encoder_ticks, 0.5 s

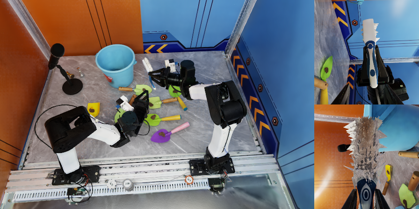R joints 15 106 54 40 -53 78, 407 -55 190, 36 93 -12, 1 -13 -99, 23. L joints -62 105 36 72 -40 -86, 301 -23 176, 93 -36 3, -4 -2 100, 47. Camera -188 -42 878, 53 -3 -85, -6 -100 0
2220,3253,2666,2500,1443,2936,23,1345,3243,2452,2873,1593,1070,47

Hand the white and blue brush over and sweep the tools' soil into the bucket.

2215,3255,2666,2524,1439,2934,0,1322,3290,2503,2925,1559,1039,46
